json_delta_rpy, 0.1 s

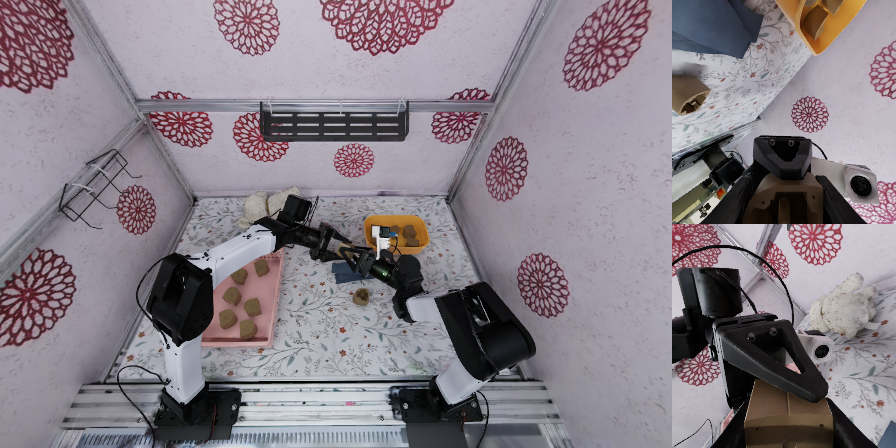R 355 -77 193, 55 83 5, 60 -35 -72, 44. L 365 -69 184, -7 -90 -43, 63 -37 68, 44. Camera -52 -41 799, 64 -1 -77, -1 -100 0

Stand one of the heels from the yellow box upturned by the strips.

{"right": {"position": {"x": -0.1, "y": 0.3, "z": 0.0}, "grip": 0.34}, "left": {"position": {"x": -0.5, "y": -0.4, "z": -0.1}, "grip": 0.34}}
